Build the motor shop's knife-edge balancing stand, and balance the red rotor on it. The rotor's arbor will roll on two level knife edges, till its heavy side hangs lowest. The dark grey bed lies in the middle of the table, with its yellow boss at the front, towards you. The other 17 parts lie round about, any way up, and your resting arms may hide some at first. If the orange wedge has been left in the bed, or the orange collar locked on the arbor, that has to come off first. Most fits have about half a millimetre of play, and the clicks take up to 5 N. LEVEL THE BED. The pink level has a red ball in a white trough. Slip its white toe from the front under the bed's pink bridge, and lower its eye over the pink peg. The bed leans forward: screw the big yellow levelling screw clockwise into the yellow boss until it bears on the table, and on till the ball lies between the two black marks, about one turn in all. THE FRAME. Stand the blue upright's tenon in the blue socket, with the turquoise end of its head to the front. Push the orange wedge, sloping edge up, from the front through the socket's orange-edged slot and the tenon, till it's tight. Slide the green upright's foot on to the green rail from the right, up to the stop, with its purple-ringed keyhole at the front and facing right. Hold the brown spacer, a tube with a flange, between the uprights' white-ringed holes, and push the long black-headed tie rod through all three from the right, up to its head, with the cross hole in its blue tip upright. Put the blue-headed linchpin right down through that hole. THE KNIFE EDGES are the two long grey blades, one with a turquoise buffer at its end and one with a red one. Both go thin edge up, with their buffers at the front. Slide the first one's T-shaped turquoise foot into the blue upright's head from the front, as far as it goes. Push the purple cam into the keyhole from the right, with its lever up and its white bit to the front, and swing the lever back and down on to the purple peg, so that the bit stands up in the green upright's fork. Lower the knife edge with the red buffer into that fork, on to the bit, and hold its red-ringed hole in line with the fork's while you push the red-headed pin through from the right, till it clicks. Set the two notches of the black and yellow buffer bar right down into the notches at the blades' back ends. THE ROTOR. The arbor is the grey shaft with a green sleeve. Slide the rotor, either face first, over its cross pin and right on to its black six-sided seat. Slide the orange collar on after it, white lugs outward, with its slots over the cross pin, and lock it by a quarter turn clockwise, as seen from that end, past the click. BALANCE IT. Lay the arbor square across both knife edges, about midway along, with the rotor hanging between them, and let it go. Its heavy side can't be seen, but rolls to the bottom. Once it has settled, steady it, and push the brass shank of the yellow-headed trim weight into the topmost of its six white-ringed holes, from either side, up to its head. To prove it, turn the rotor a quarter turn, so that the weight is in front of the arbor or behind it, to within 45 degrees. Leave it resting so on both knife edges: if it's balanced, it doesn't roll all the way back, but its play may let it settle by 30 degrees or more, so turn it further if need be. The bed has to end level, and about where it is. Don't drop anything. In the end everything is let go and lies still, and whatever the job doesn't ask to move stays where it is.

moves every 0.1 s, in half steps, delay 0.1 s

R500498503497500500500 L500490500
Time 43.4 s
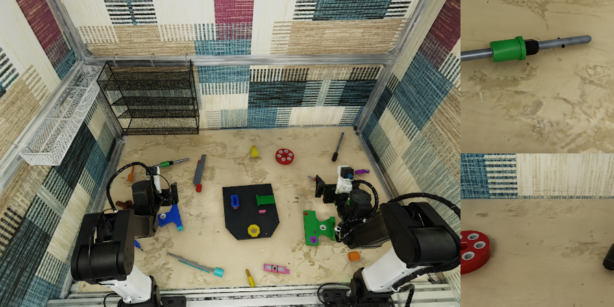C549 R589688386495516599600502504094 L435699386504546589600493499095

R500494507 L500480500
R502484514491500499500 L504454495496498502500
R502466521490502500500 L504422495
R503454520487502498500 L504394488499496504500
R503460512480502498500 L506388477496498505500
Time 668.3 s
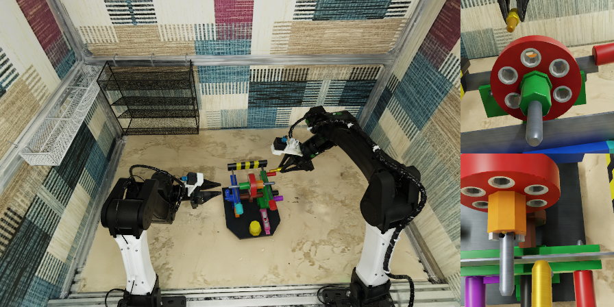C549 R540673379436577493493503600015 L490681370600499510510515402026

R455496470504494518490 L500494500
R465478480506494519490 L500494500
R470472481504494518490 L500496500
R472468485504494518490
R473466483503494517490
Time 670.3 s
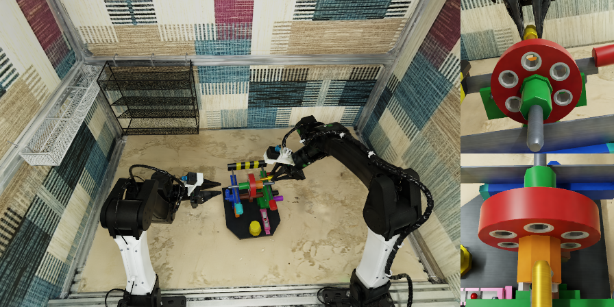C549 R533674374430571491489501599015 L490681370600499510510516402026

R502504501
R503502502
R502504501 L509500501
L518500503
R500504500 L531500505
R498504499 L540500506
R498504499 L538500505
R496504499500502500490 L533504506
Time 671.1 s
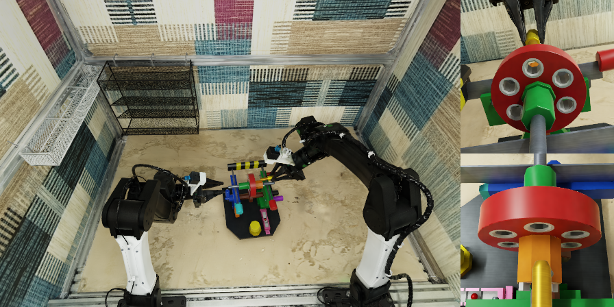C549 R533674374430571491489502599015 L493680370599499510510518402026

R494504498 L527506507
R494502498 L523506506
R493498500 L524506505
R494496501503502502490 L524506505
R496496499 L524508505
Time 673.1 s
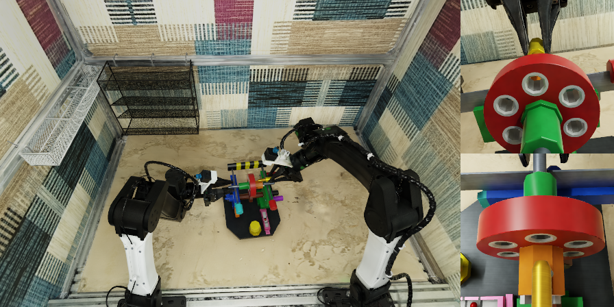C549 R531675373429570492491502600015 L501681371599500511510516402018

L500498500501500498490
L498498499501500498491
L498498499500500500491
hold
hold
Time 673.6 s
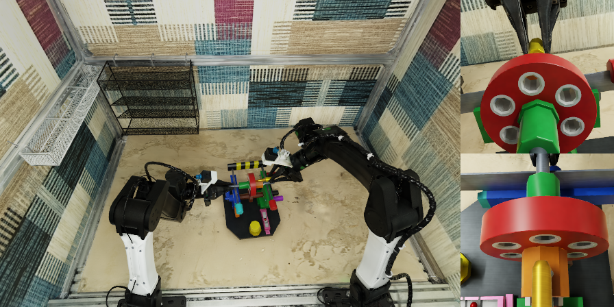C549 R531675373429570492491502600015 L501681372599499511511517402010

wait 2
R499500502
R496498502
R490498503
R486498502500500497490
R485498504
R486498505
R491498509
R495498511
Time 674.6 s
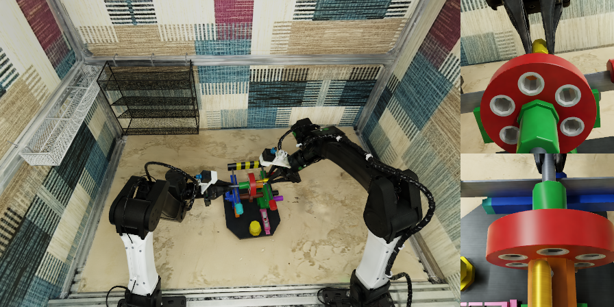C549 R529675372430570491490503599015 L501681372599499511511517402010

R495498511
R495498511
R495498511
R496500509
R496506505
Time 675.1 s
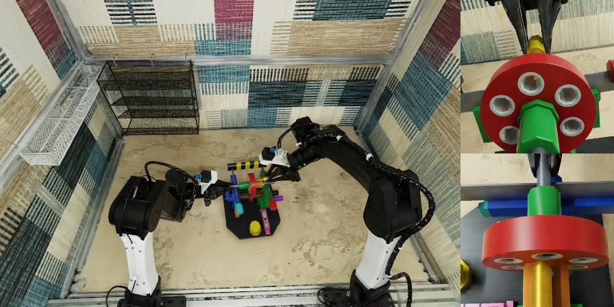C549 R529674373430571493491501600015 L501681372599499511511516402010

R499510502
R499510502
R500506500
hold
hold
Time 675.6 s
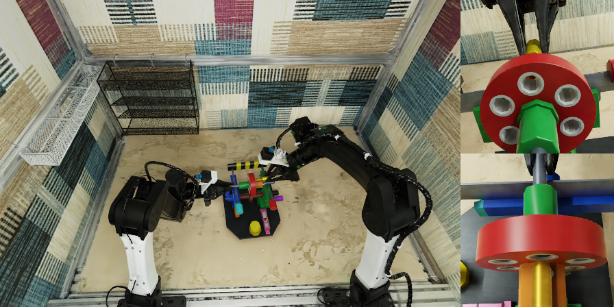C549 R528675373430571492491502600015 L501681372599499511511517402010

hold
R500500500500500503490
R500500500499500504490
R503500500499498509490
R504500498496498512490
R502500497494498515490
R502500494493498517490
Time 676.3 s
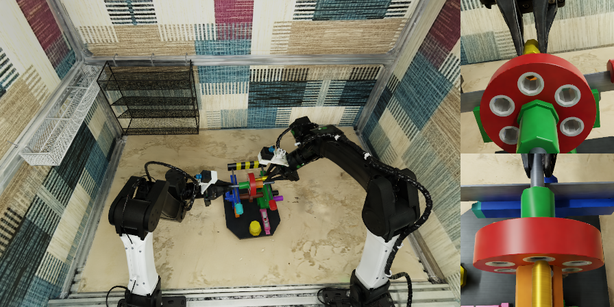C549 R528675374429570492491501600015 L501681371599499511511517402010

R501500496494498515490
R498500496496498512490
R498498496496498509490
R499500494496498509490
R499500494494498508490
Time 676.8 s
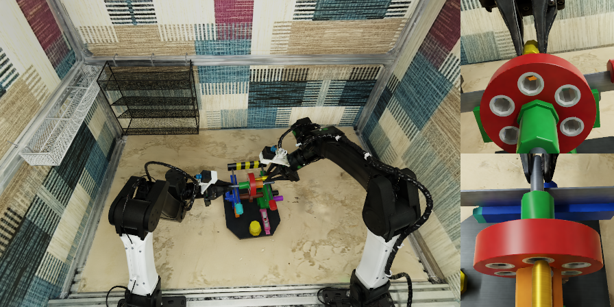C549 R528675374427567492490502600015 L501681371599499511511517402010

R499500494495498506490
R501502496496498505490
R502502497
R502502497
hold
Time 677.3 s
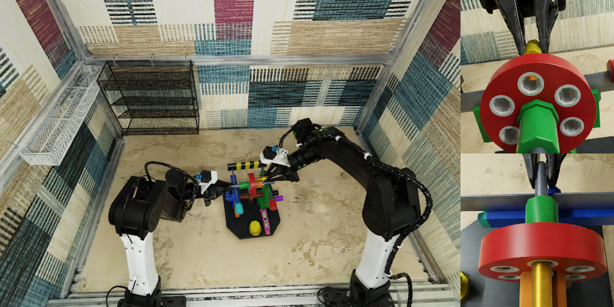C549 R528674373425565490490503599015 L501681371599499511511517402010

hold
hold
hold
R498502499497500500505
R496504499
R488504499
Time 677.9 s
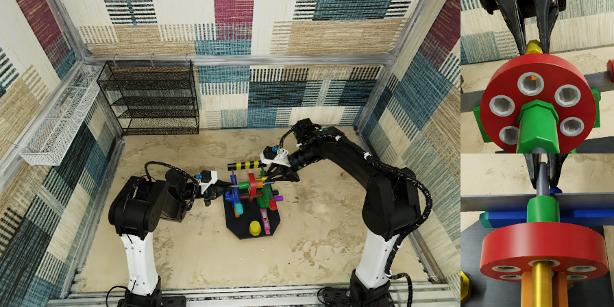C549 R528675373424565490489503599015 L501681371599499511511517402010

R483502500
R480498500
R480498500
R483496500
R486498499
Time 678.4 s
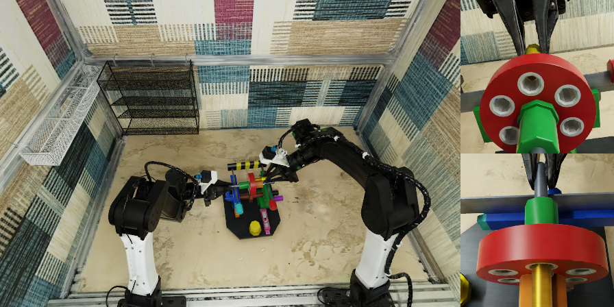C549 R527675373424564489490504599015 L501681371599499511511517402010

R487498501
R487498501
R487498501
R488498499
R492498501
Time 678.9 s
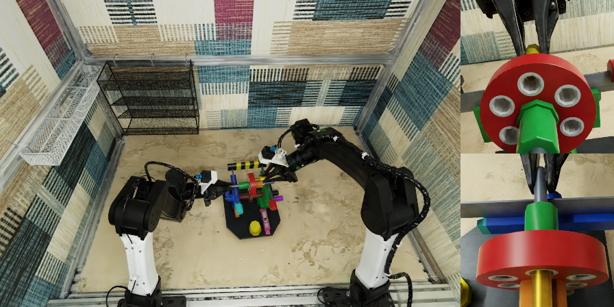C549 R526675373424564489490505599015 L501681371599499511511517402010

hold
hold
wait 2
R499500502503500500507
R496500502
R490500500
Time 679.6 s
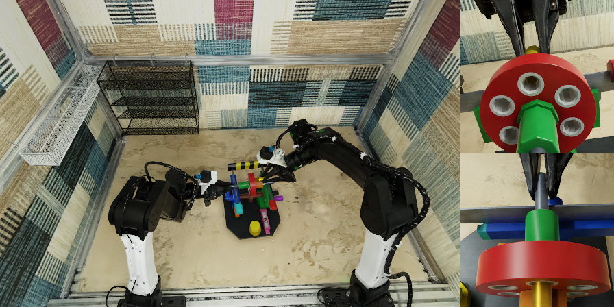C549 R525675373424564489489504599015 L501681371599499511511517402010

R486500499
R483500500
R483500500
R483500500
R483500500
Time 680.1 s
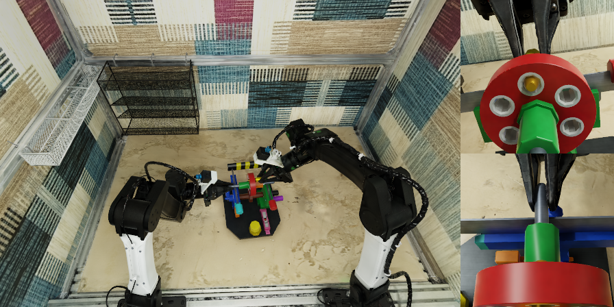C549 R522675373424564490489503599015 L501681371599499511511517402010

R486500499
R487498501
R487500501
R487498501
R487498501
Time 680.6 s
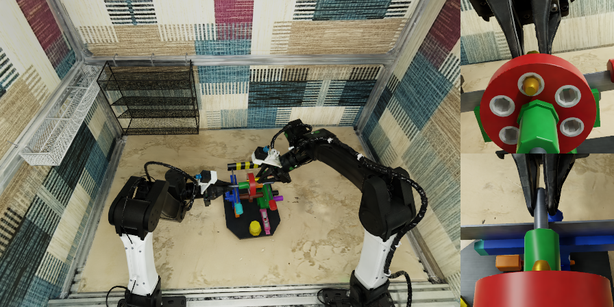C549 R521675373424564490491505599015 L500681372599499511511517402010

R487498501
R489500502
R489498502
R489500502
R490500500
R492500501 L504500498
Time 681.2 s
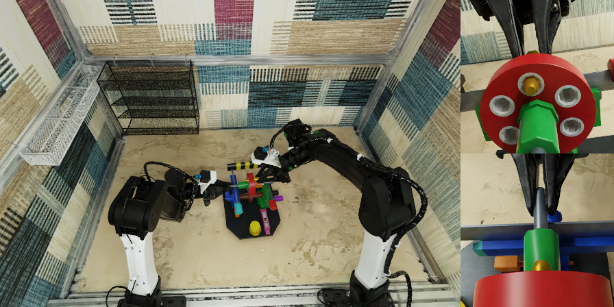C549 R521675373424565490491504599015 L500681372599499511511517402010

R493500500 L504500498
R494500498 L504500498
R494500498 L505500496
R494500498 L504500498
R494500498 L504500498
R494500498 L504500498
R494498498 L504500498
R494500498 L504500498
R494500498 L504500498
R494498498502498501524 L504500498
R494500498502498501524
R500500500500500500514
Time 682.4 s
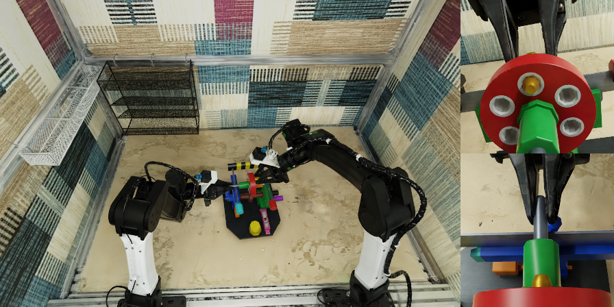C549 R520675373424565490490503599031 L501681372599499511511517402010

hold
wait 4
R510490500
R519484501
R530474502
R544464504497502500500
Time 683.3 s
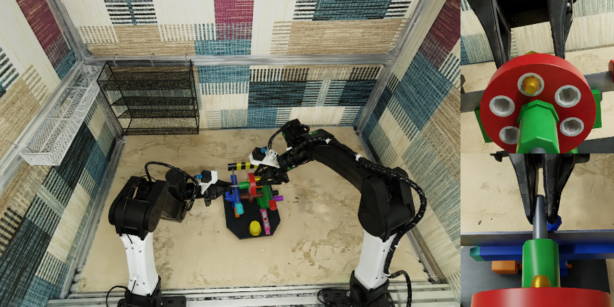C549 R520675373425565490489502599038 L501681372599499511511517402010

R554460504
R563462506494502498500
R560468502492502497500
R554474497492502497500
R541490490491502496500
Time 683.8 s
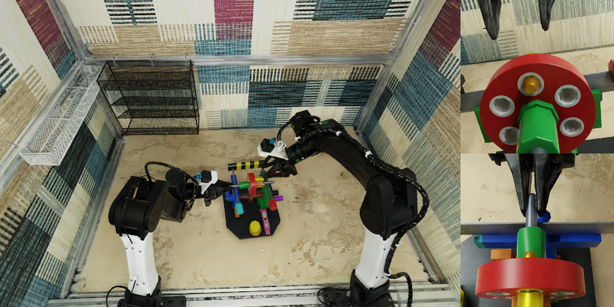C549 R526667375424564492489500599038 L501681372599499511511517402010

R533498489491502496500
R526500492492502497500
R522498496494502498500
R521498498
R523498499
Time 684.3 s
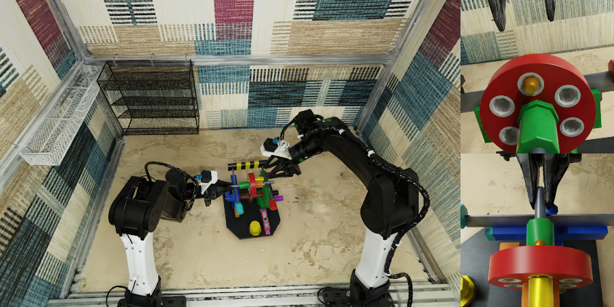C549 R528666374425565490489503599038 L501681372599499511511517402010

R518498498
R511498498
R504498498
hold
hold
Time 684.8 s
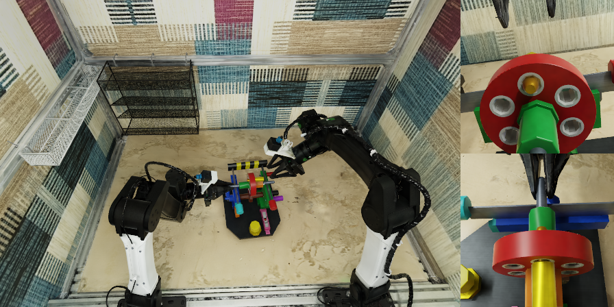C549 R530666374425565489490505599038 L501681372599499511511517402010

hold
hold
L500500500490500497491
L500500500480500498491
L500500500466500495491
L500500503456500496491
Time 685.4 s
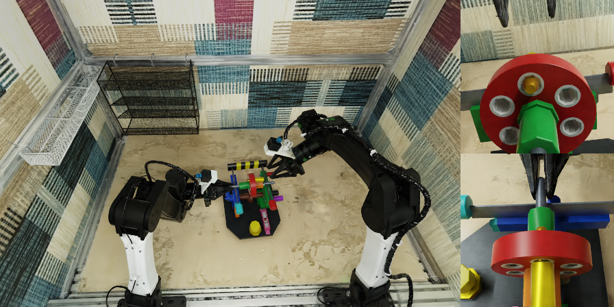C549 R530666374425565489490505599038 L501681371599499510510512401010

L499500504450500494491
L499500504447498494491
L499500504445498495491
L499500504443498493491
L500500507443498493491
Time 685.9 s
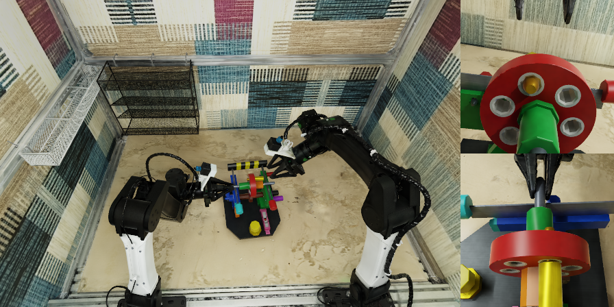C549 R530666374425565489490505599038 L501681371600500510510483402010

L500498507443498493491
L500498507443498493491
L500498507443498493491
L500498507443498493491
L500498507443498493491
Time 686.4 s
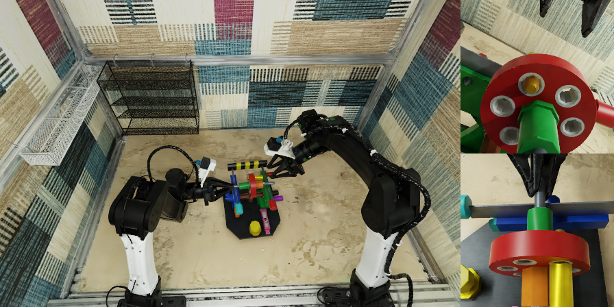C549 R530666374425565489490505599038 L501681371600500510508450414010

L499498509443498493491
L500498510443498493491
L500498510443500493491
L501498508443500493491
L500498510445498495491
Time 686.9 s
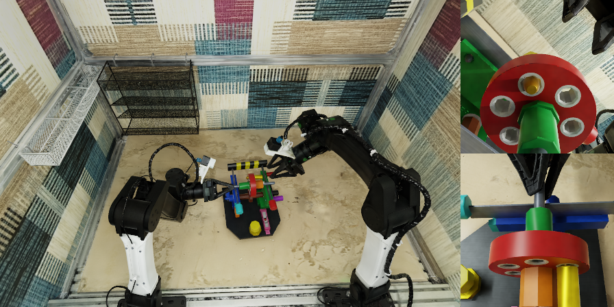C549 R530666374425565489490505599038 L501681371600500509506423436010

L501498513445498495491
L501498513445498495491
L501498513443498493491
L499498512443498493491
L499498512445498495491
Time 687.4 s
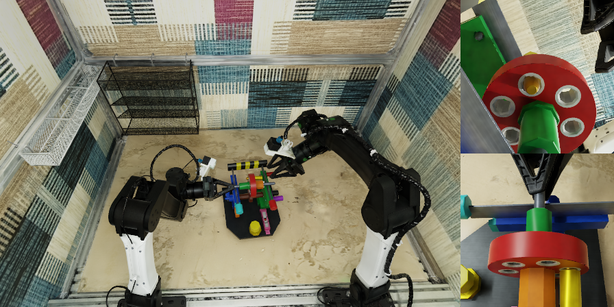C549 R530666374425565489490505599038 L501681371600500508503406466010

L499498512446498493491
L499498512446496493491
L499498512452496495491
L499498512459496495491
L499498512474496496491
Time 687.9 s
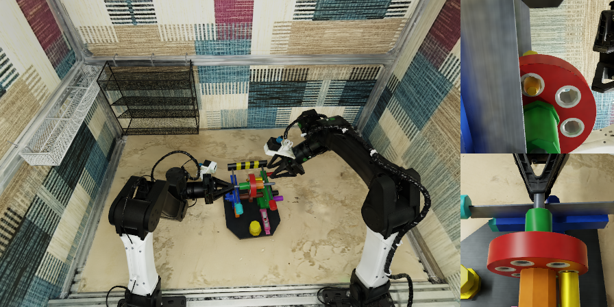C549 R530666374425565489490505599038 L501681371600500508500400499010

L499498512485496497491
L499498512494496498491
L499498512
L499498512
L499498512
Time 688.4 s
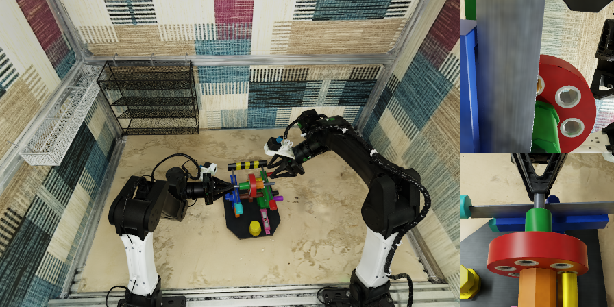C549 R530666374425565489490505599038 L501681371600500508499400509010

L499498512
L500498510
L499498509
L500498507
L498498506
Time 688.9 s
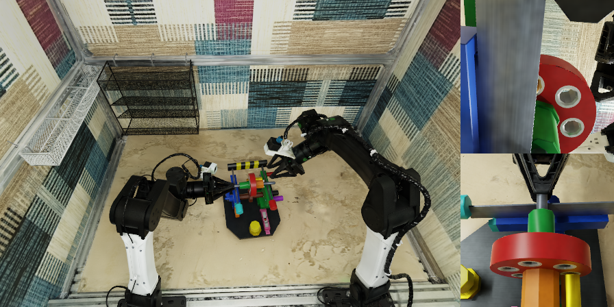C549 R530666374425565489490505599038 L501681371600500508499400509010

L499498504
L499498504
hold
hold
hold
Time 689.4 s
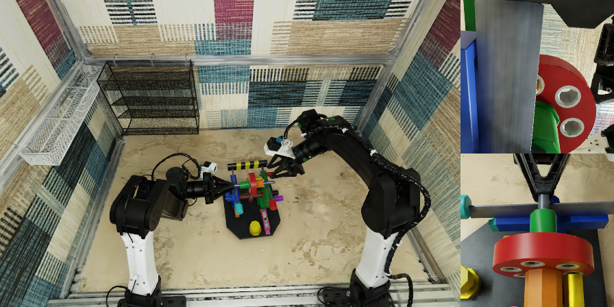C549 R530666374425565489490505599038 L501681372600500509499400508010

hold
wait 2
L500498500500500500527
L498498499500500500527
L498500499500500500521
L499508494494500501500
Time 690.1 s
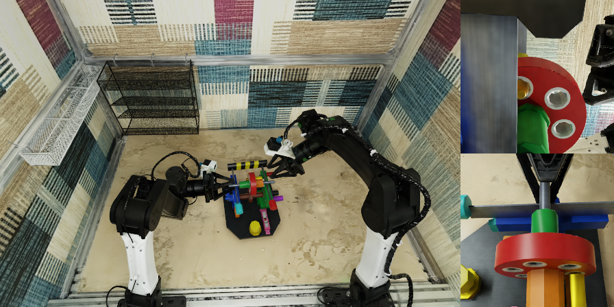C549 R530666374425565489490505599038 L501680373600499509498400505035

L499512494492500501500
L499512494492500501500
L500512493492500501500
L499512494492500501500
L490512493492500501500
L482508494494500501500
L474506496
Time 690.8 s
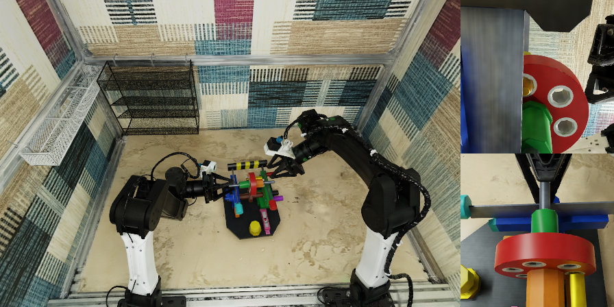C549 R530666374425565489490505599038 L500681372600499510498400506036

L471502496
L475500490
L481498486500506500500
L488496486503508500500
L488494486503508500500
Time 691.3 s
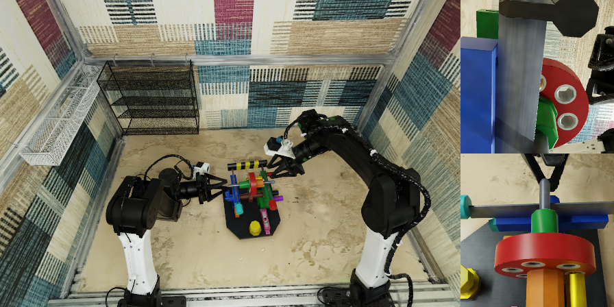C549 R530666374425565489490505599038 L495682373599500513498400510036

L488494486504506501500
L485494487504506501500
L488494486504506501500
L494492488506506499500
L498492489506506499500
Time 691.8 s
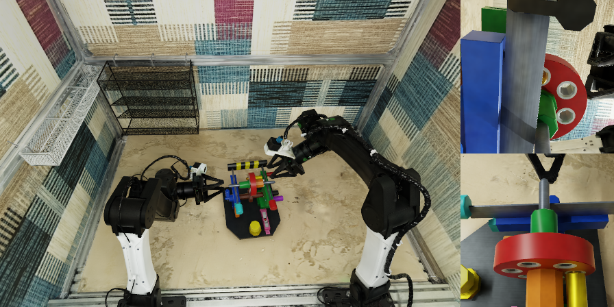C549 R530666374425565489490505599038 L492682373599500512498401510036

L501492488506506499500
L500494490504506501500
L500496490504506501500
L500496493
L499496494
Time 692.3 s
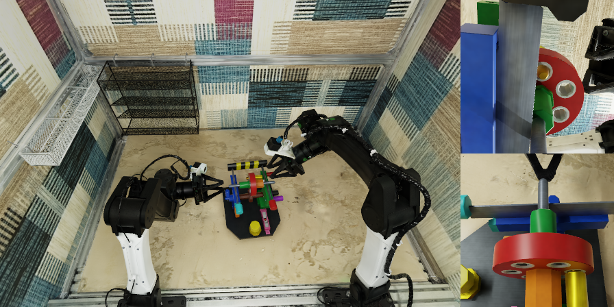C549 R530666374425565489490505599038 L492682372599499510498400509036

L500496497
hold
hold
hold
hold
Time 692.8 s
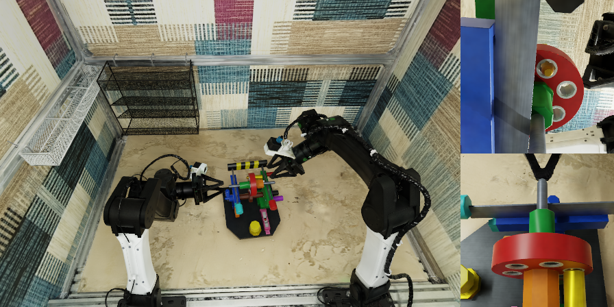C549 R530666374425565489490505599038 L492681371600499509499400508036

hold
hold
hold
hold
hold
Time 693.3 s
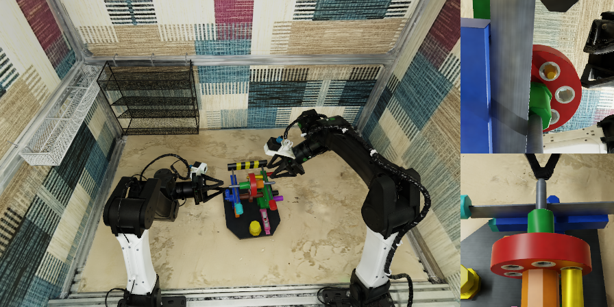C549 R530666374425565489490505599038 L492681371600499509499400507036

hold
hold
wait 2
R508498499500506497500 L484494501
R517494497499512494500 L472486502498496499500
R538490495501526488500 L451470509503490500500
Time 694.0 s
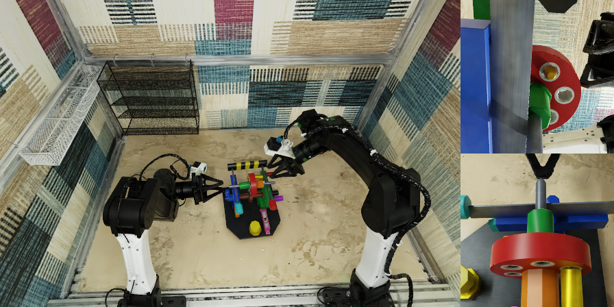C549 R530666374425565489490505599038 L491681371600499510499400507036

R557484492501538481500 L439454516507484500500
R576478493505552476500 L449444530515474503500
R583478498506560475500 L462446542519466508500
R586486500506566475500 L474460550519458514500
R587494506505568476500 L474472560519450518500
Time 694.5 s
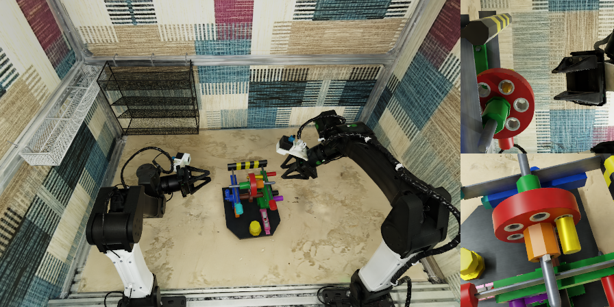C549 R541662371430571507515505599038 L481670375597499524500400496036

R587498509505570479500 L467482563518446526500
R589498510506572482500 L462488564519444531500
R587496509509574487500 L456490554519446538500
R587492509511574491500 L451490548518448543500
R587492509515574493500 L446492537518452547500
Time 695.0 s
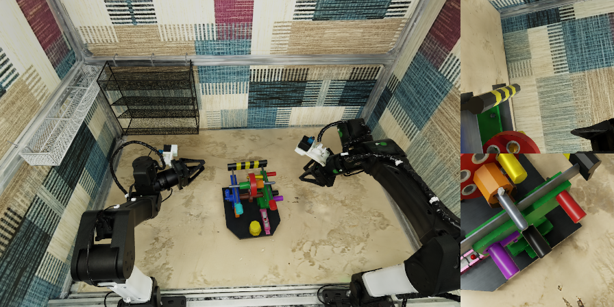C549 R556661368445576533553502585038 L476664382585508552519403485036

R587490509515574496500 L443492528517454552500
R586490508517572497500 L442494515515458555500
R584490506517572500500 L441492507513462557500
R584490504520570502500 L441492497512466558500
R585490502522570504500 L438492490508468560500
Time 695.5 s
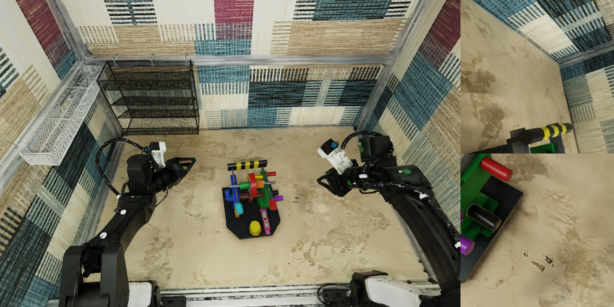C549 R570660364463574556582498557038 L466662383564525573551415484036

R583488501525568506500 L437494482507472562500
R580486501527566507500 L437494474504474562500
R573486501527560507500 L436498466502478563500
R569486500527556507500 L433500459499478563500
R559488503525548506500 L433500452498482565500
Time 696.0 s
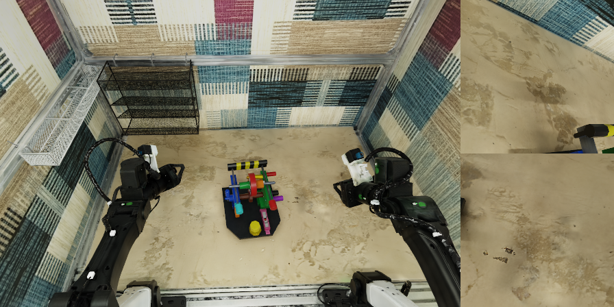C549 R583661358482567572597500525038 L456662375540541582579439491036

R554488504524542505500 L434498448495484565500
R543486509520532502500 L435496443493486564500
R538486512517526500500 L436494442492486563500
R528484515516520499500 L440492442492488556500
R526484516514516498500 L447488444493490551500
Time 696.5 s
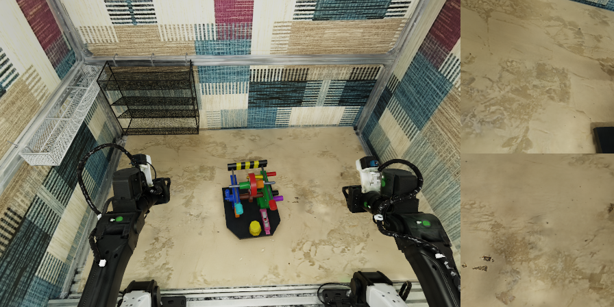C549 R589662355492563577600503508038 L446662363516554583596472499036

R520484517515514496500 L455486453494494543500
R520482517514512495500 L462482463496494536500
R517482517514510495500 L470482476498496526500
R517482517514510495500 L479480485500496520500
R513484517512508497500 L485478494501496513500
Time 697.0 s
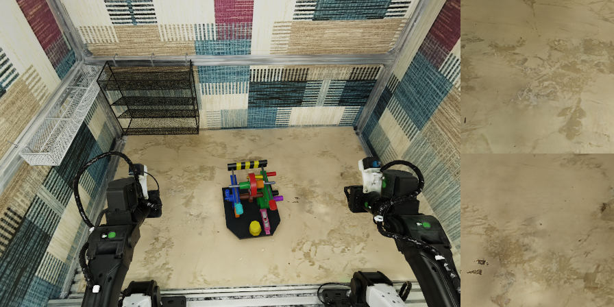C549 R590662356495561579600503504038 L439662353502559581600495502036

R509488511510506497500 L489476502503496510500
R504490508507502497500 L493474507504498505500
R502494504 L496474509505498504500
L497474510506498502500
L497472510506498502500
